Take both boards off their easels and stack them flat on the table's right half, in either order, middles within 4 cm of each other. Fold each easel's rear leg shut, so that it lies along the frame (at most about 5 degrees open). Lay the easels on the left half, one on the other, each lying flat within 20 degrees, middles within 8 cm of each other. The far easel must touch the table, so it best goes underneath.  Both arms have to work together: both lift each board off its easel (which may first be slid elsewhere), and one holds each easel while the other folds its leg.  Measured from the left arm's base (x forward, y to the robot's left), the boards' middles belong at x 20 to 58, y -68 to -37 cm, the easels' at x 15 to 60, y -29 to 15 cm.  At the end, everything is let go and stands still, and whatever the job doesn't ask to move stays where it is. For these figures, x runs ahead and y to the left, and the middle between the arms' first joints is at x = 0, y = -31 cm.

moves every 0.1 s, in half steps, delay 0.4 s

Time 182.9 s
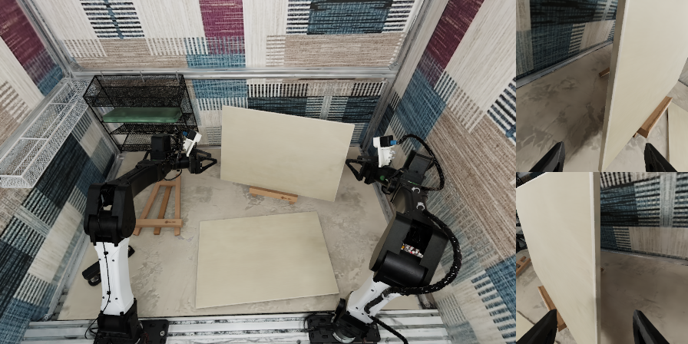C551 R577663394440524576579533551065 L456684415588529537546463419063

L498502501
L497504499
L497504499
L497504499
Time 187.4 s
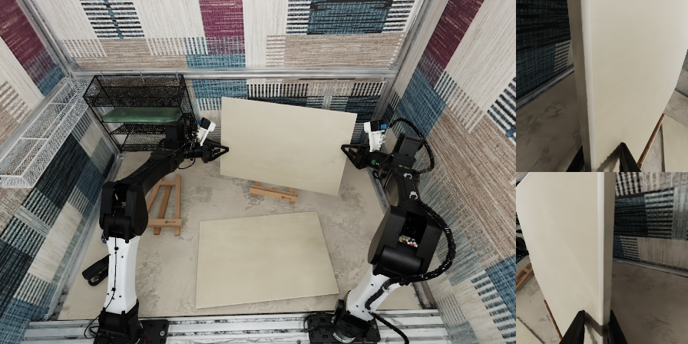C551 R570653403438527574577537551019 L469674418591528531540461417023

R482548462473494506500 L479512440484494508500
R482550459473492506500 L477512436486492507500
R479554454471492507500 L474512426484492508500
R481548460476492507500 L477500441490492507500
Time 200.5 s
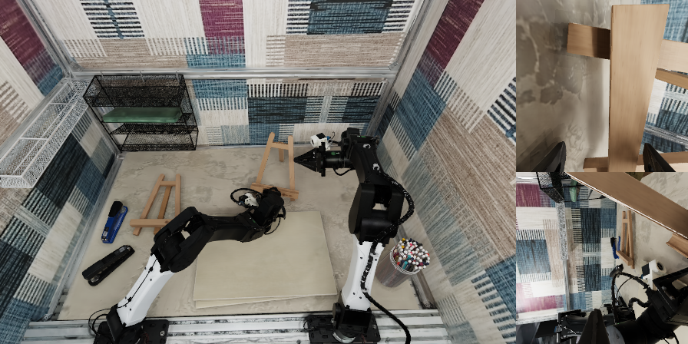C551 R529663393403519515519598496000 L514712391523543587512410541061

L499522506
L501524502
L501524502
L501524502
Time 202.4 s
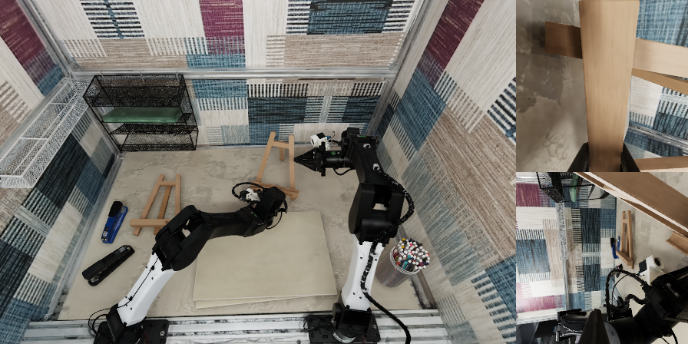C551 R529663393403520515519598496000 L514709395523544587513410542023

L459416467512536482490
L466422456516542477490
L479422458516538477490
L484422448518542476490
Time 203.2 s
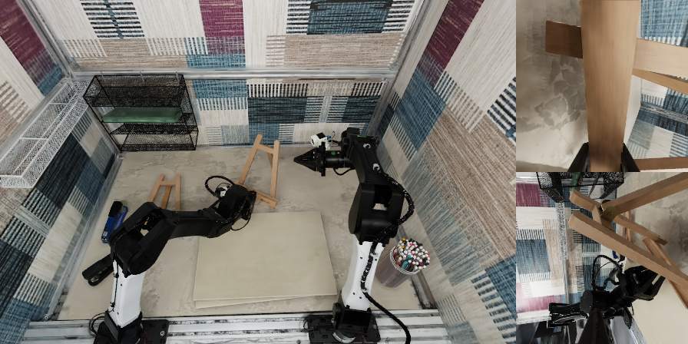C551 R529663393403520515519598496000 L494706386543550575524413544023

L486412442528540477490
R471508503 L484402443530540477490
R441516506 L481392446533542478490
R430518503 L483386449535540477490
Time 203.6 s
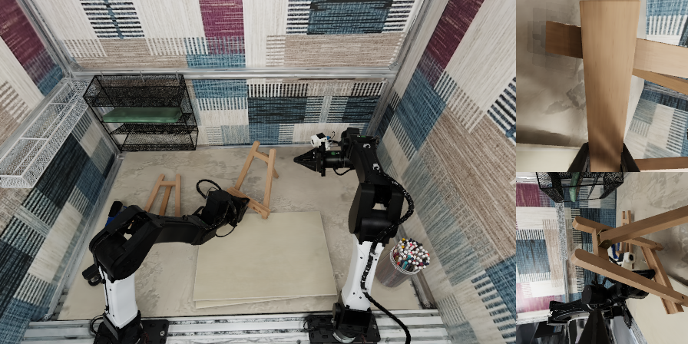C551 R529663393403520515519598496000 L487706376557548567528413540023

R421504505507500500500 L498388468533530478490
R425490509516502499500 L513402484532522479490
R437488511517504501500 L518418491526514481490
R442504500516504502500 L516428492522512483490
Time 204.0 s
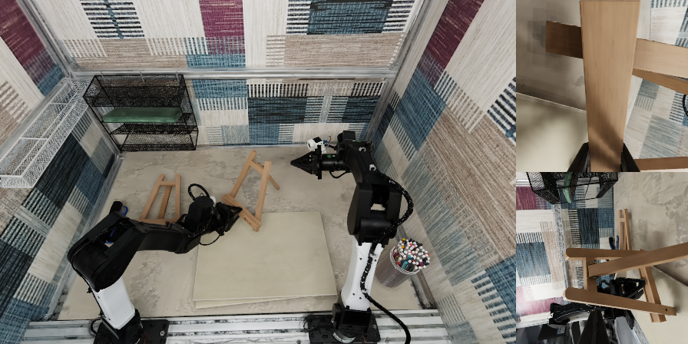C551 R522670393403520512519597488000 L480704367568546557531411534023

R448516491516504502500 L513430494521508484490
R447522475514506500500 L512430497521508484490
R442516471517504501500 L511434498521506484490
R456492481520504501500 L509440503520504487490
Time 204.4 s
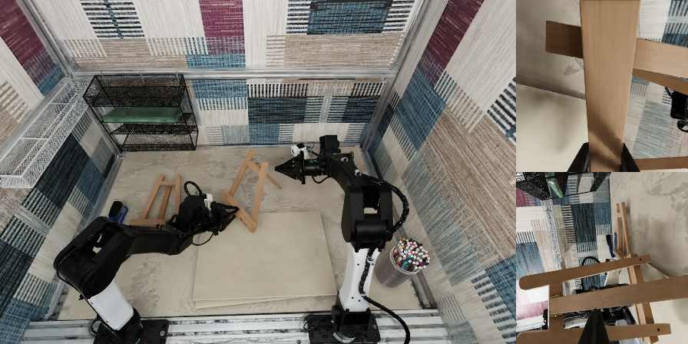C551 R511675393403521511519597489000 L480700366572542555531409529023

R452484479521504503500 L508456504515502490490
R449482471521506503500 L503476505508500494490
R459480472518504502500 L502494503
R451476466517502503500 L499504503
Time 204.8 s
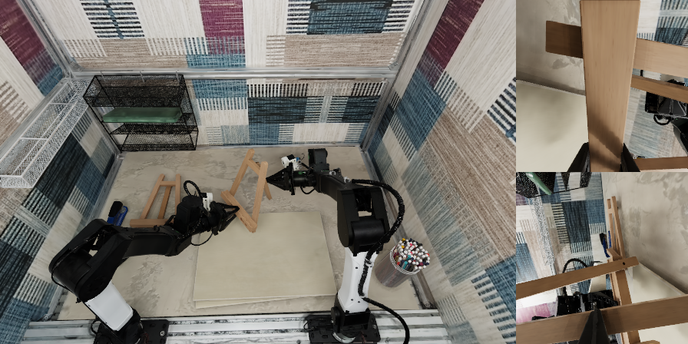C551 R502685387403522510520597487000 L481695365576535555527406523023

R447470463517504503500 L498506501
R460468469517504503500 L498508501
R450460461515504504500 L498508501
R447452461515504504500 L498508501
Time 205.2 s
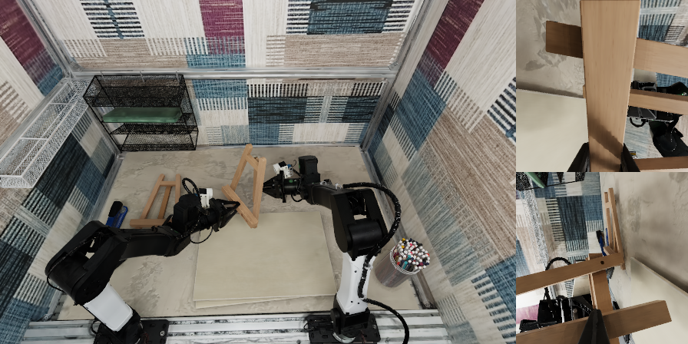C551 R496688382403522511521597489000 L481691366577530556524405518023

R459454467515504504500 L498508501
R468452473515504504500 L498508501
R471450474514498507500 L502508499
R475452473516496509500 L503508498
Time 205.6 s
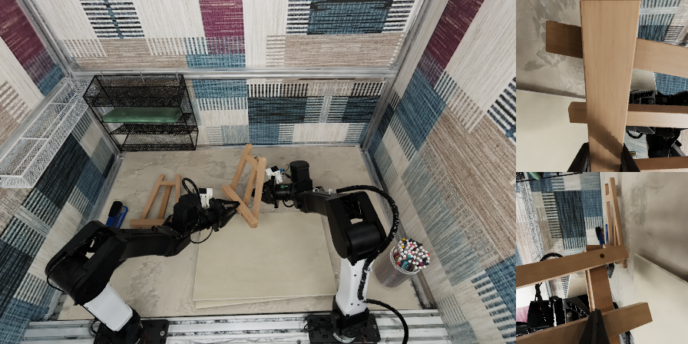C551 R488688376403523512522597489000 L481691366577530556524405518023

R477452472516492509500 L503508498
R496454476516490509500 L504508495
R510454479516490509500 L504506495
R521454481516488509500 L504506495
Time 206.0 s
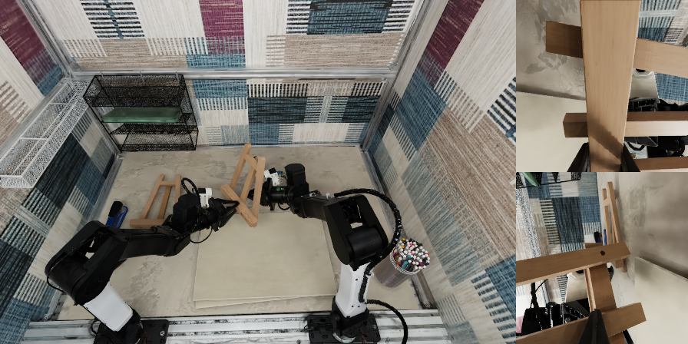C551 R487688376405525517523596487000 L481691366576530557524405518023

R527456482516490509500 L503506498
R525460483516490509500 L500506500
R524466489514492507500 L497506502
R522472490511494505500 L498504504
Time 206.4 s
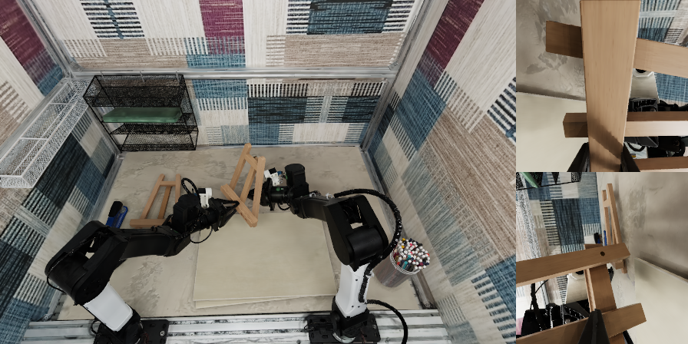C551 R487688376405525517523597488000 L481691366577530557524405518023

R521474491511496505500 L498504504
R521474491511496505500 L498502504
R520472494512496504500
R516474492512496504500 L498498504
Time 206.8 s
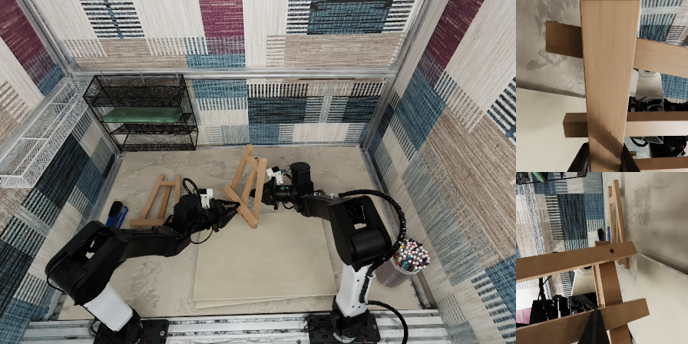C551 R491686376404522514521597490000 L481691365577531556525405519023

R509472492512496504500
R503470491512496504500
R502470492512498504500
R503470493512498504500
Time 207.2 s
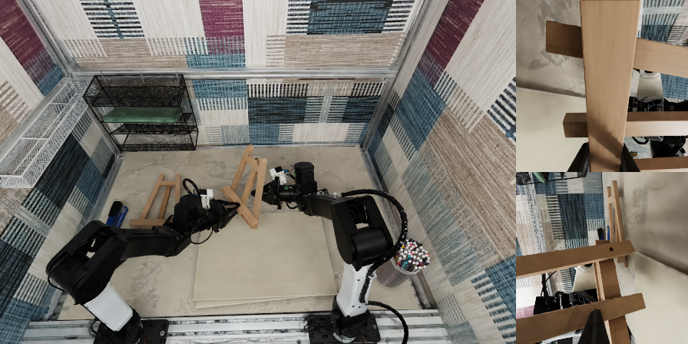C551 R494686376404522514521597490000 L481692365577531556525405519023

R503470493512498504500
R503472493511498502500
R503482493508498502500
R502494496
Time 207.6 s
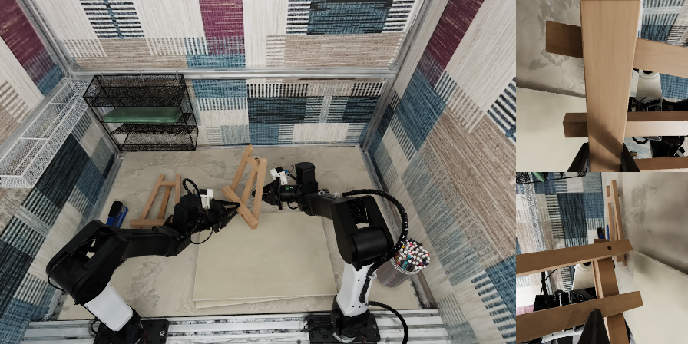C551 R494686376403522514521597490000 L481692365577531556525405519023

R502504499
R502506499
R500504500
R500504500
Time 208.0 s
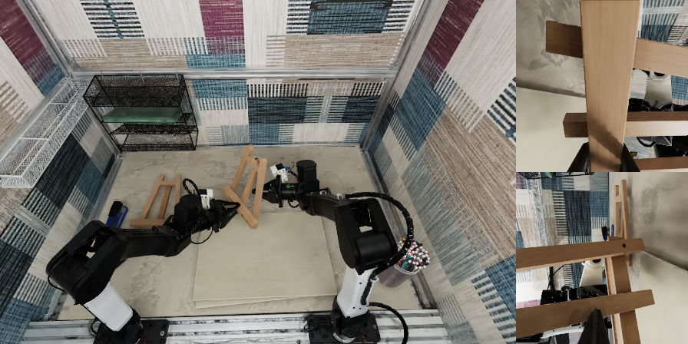C551 R494682375403520514519598496000 L481692365577531556525405519023

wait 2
R525486498500502500527
R550470493500500500527
R564462491498500501518
R569452485498498501529 L495504511491494504490
R564450481497496499528 L488510522482488509490
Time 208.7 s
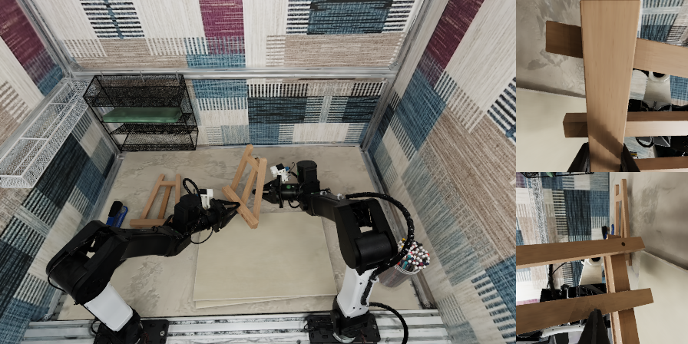C551 R494682375403520514520598496009 L481692366577531556525405519023

R559450480497494499515 L484514527476484511490
R537462483497494499500 L472522531468478517490
R514478481496494501500 L461530531458472521490
R498492482494494502500 L452532532453468524490
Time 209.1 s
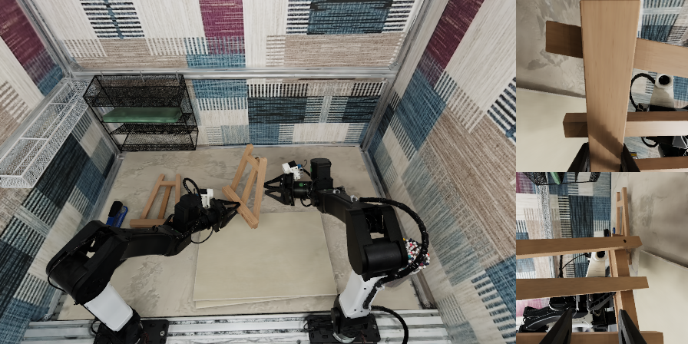C551 R506677375403520517519598496054 L482691367576533555525406522023

R494494487494494502500 L446532531452468525490
R494490492 L440536526450468526490
R496490493 L437544521447468528490
R495488496 L434550513444466528490
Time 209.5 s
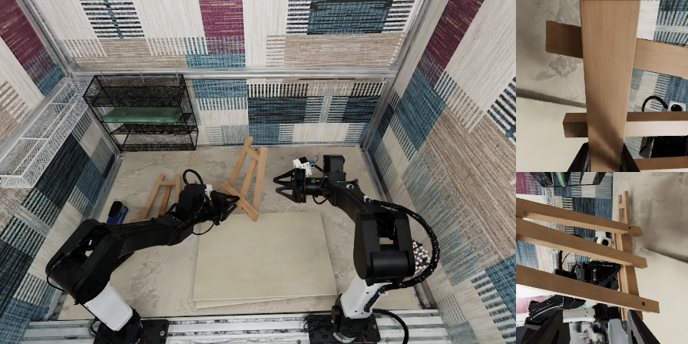C551 R512673374404520517520598496055 L480691373568545558528411537023

R494490499 L432552507442466529490
R496494501 L429550502442466529490
R497496499 L430546499443466531490
L427546496443466531490
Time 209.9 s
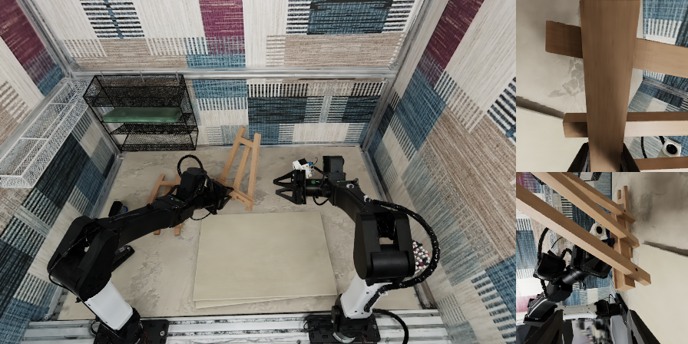C551 R512673373403520515520598495055 L473690381555562557528423557023

L427546488443466531490
L427548484442466532490
L427550477442466532490
L429550473440466533490
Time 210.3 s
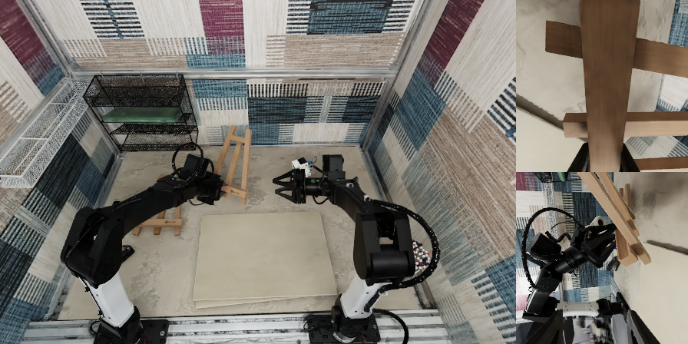C551 R512672373403520514519598495055 L467692387539577549524439576023

L432552466440466533490
L436556461438466534490
L436558454438466534490
L443580447443470533490
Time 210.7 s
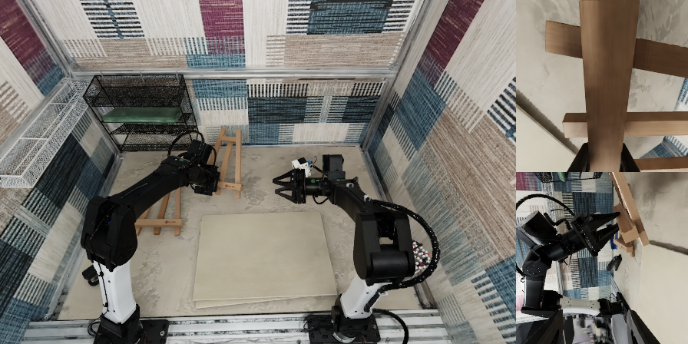C551 R512672373403520514519598495055 L460694391525589538516458589023

L447598442448476530490
L453582437457482526490
L461564445468488521490
L466544456478492517490
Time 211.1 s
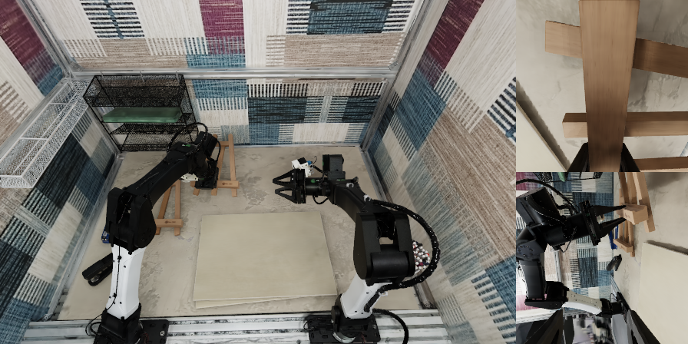C551 R512672373403520514519598495055 L457700395512597523506476597023

L469532461483496514490
L471534460483498514490
L471530460483498514490
L472524461483498514490
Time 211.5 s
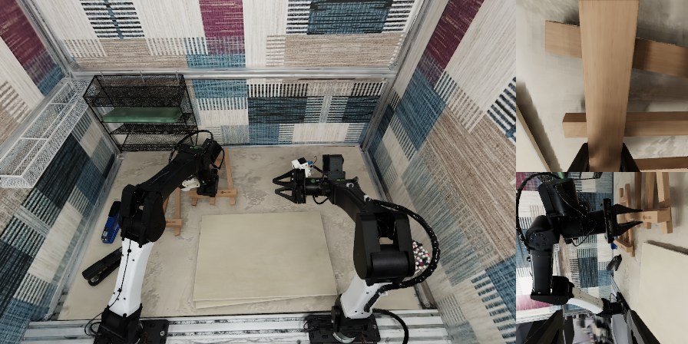C551 R512672373403520514519598495055 L455710392506599513501487599023

L472520461483498514490
L471518460483498514490
L471518460483498514527
L471518460483498514527
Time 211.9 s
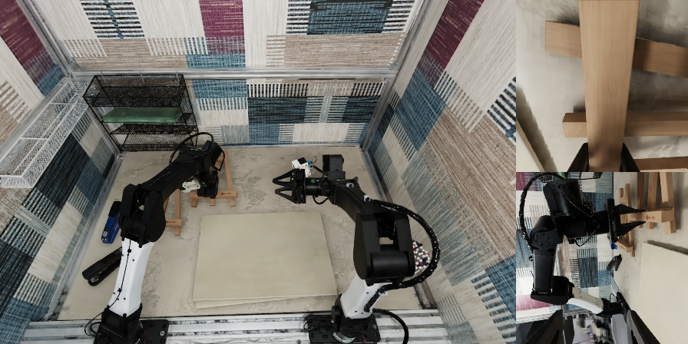C551 R512672373403520514519598495055 L455712392506599512500487599023

L473518460482498512522
L478514464485498510500
L483508471486498507500
L487506477489498505500
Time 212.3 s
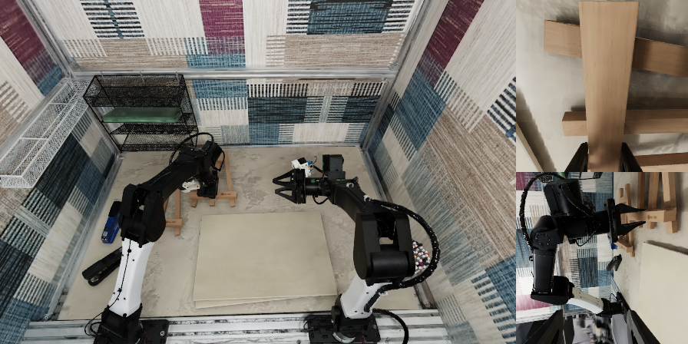C551 R512672373403520514519598495055 L454712392504599513500487599048

L489470483496500501500
L486440483
L486422486501502497500
L467416479506504494508
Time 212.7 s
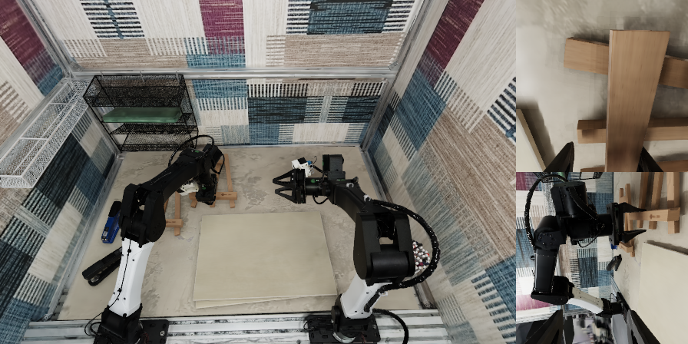C551 R512672373403520514519598495055 L452714389500600508500492600048

L449420474508504490508
L438436465506506491505
L436456468506506491500
L440476471506510491500
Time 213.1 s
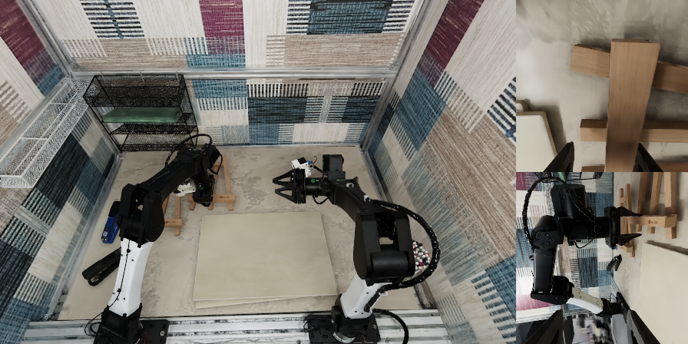C551 R512672373403520514519598495055 L448710386499600504499496600051

L446482473508510490500
L446482476509510489508
L443480480512510489508
L445480482512510489500
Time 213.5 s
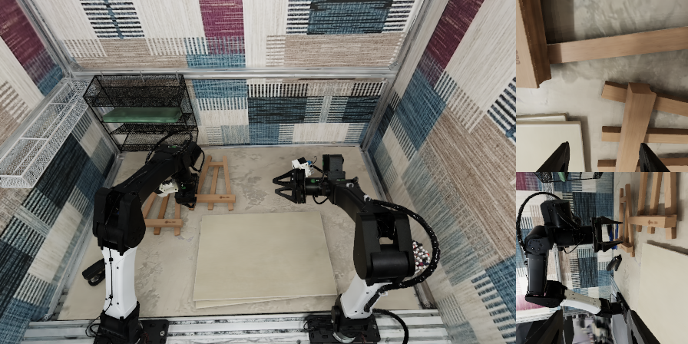C551 R512672373403520514519598495055 L434703378499600502497498600055

L445486482512510492500
L446492483512510492500
L450496483512512492500
L467492493512512492500
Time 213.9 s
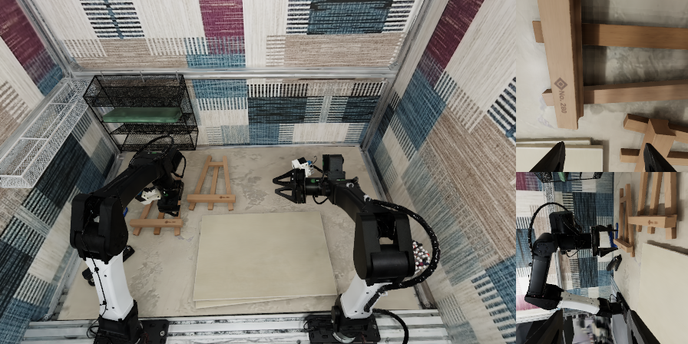C551 R512672373403520514519598495055 L422703370501600501496499600063

L477496501514512493508
L484500506516510492508
L488504503513510491500
L487502506514508493500
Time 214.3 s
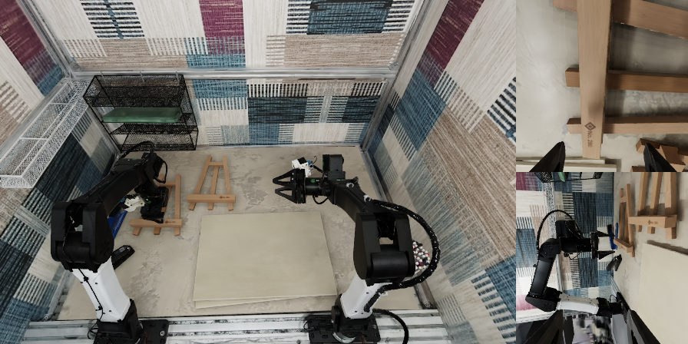C551 R512672373403520514519598495055 L411704364502600500496500600063

L492498513516508492500
L494496513516508492500
L496494515514508493500
L497494514516508494500
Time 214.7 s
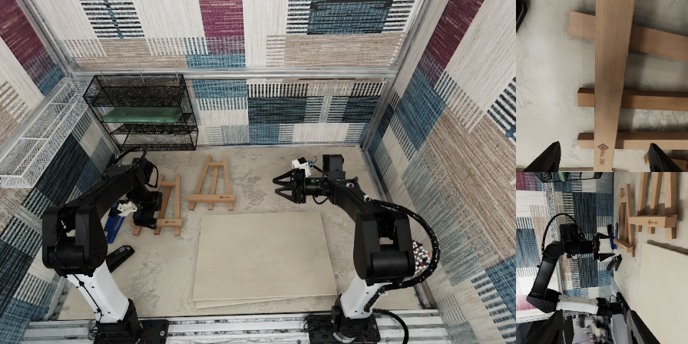C551 R512672373403520514519598495055 L407706362503600500497500600070

L497496514516508494500
L499494513514506496500
L502490518514506496500
L506488520514506496500
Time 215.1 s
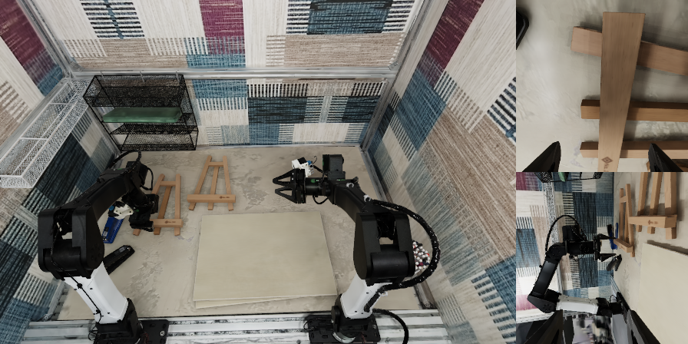C551 R512672373403520514519598495055 L405708361504600502498499600070

L508486519513506494500
L507486517511506495500
L507486517511506495500
L506488516509506496500
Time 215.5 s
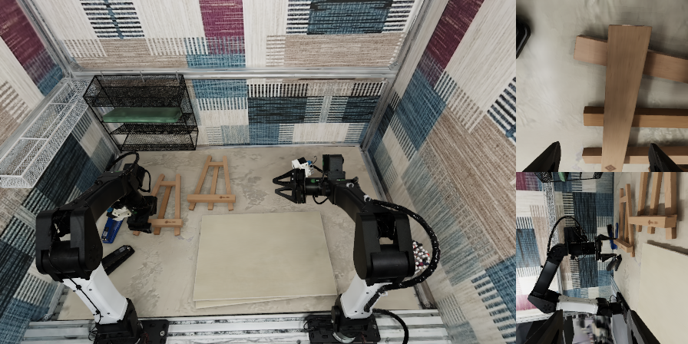C551 R512672373403520514519598495055 L404708360505600502498498600070

L505492511508504497500
L503496508
L501498504
hold
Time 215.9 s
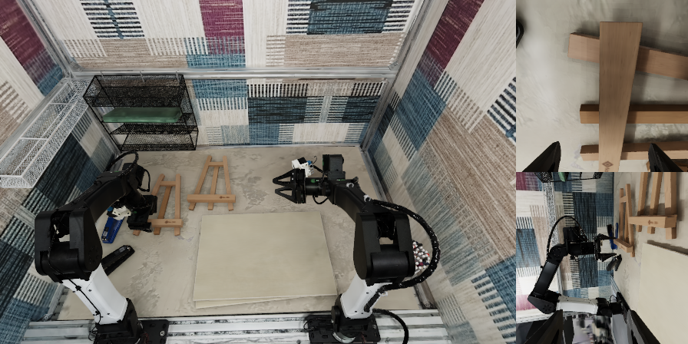C551 R512672373403520514519598495055 L404707361506600505500495600070

hold
hold
L504518502
L509534503
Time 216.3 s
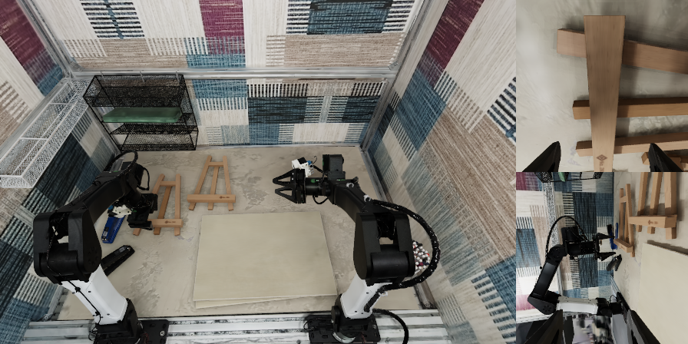C551 R512672373403520514519598495055 L405707362507599508501492600070

L509552503
L508564502
L507552503
L507540503
L508526502
L507522500
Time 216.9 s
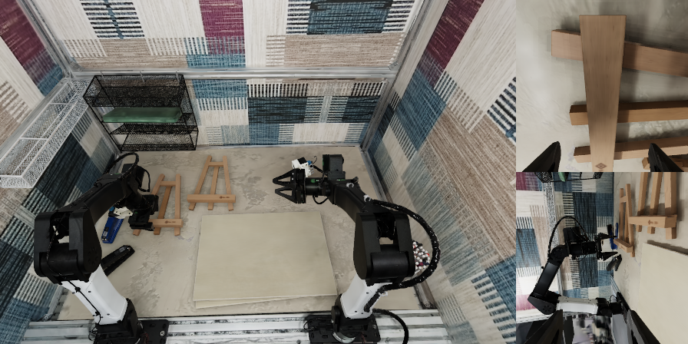C551 R512672373403520514519598495055 L405710362507599509501490600070

L507522496496496501500
L506520494494496499500
L503514493496498501460
L501506497498498501460
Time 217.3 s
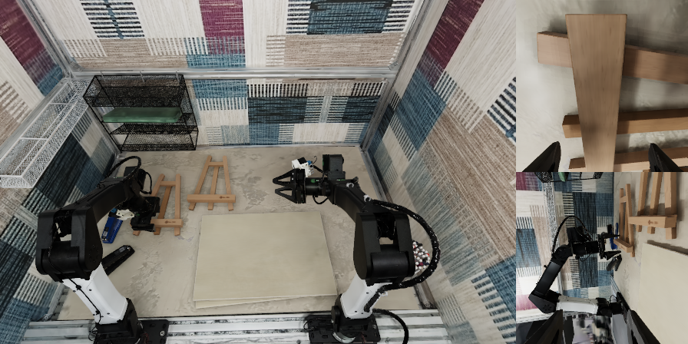C551 R512672373403520514519598495055 L405713364507599511501489599070

L500502500498500501460
L500500500498500501469
L497500499498500501478
L497500499500500500479
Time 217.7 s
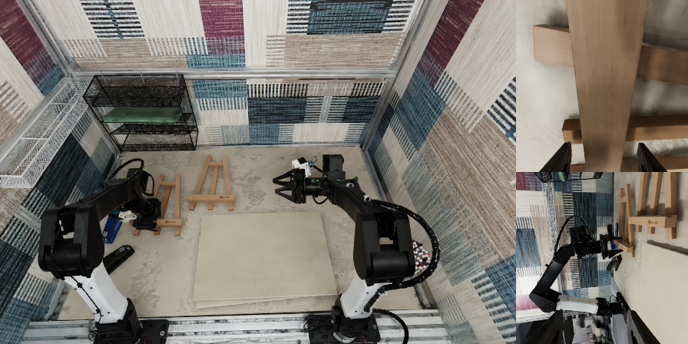C551 R512672373403520514519598495055 L406715363507599508500492600031

L497500499500500500479
L497478499
L497456499
L507420503499502503490
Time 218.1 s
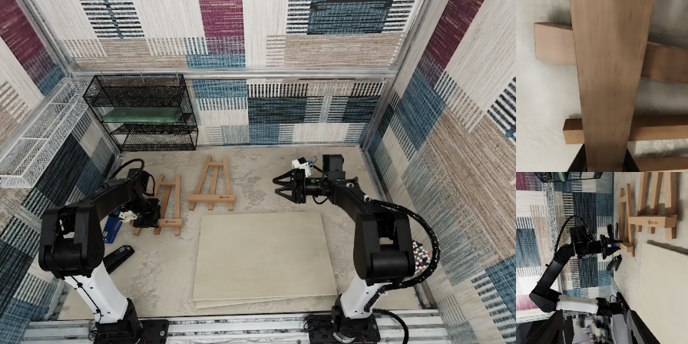C551 R512672373403520514519598495055 L406715363508599508500492600023

L514390510
L538390518507506503490
L559402516507506503490
L562424507504506502490
L568436505503504501490
L568444512504502499490
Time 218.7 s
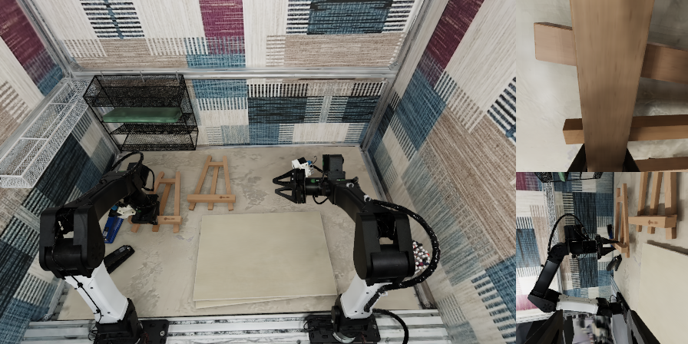C551 R512672373403520514519598495055 L408706365506600506501494600023

L563456515
L569466521504502499490
L572472524
L565474526503500498490
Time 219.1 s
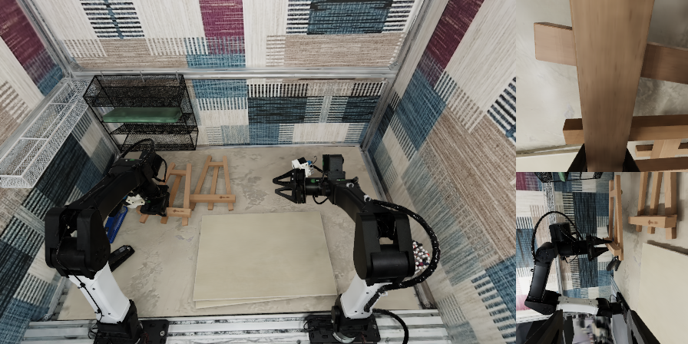C551 R512672373403520514519598495055 L420698366506600506507494600023

L568474534507498496490
L569476538507496496490
L563478537507496496490
L564484546509494496490
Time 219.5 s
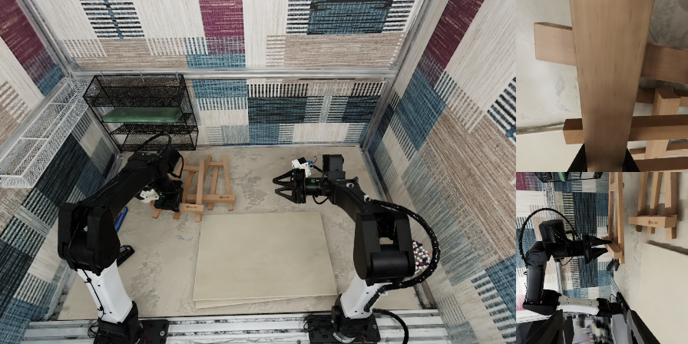C551 R512672373403520514519598495055 L432696369506600505510495599023

L556486552509492496490
L550488553509490496490
L532484541511492498490
L519484535509490499490
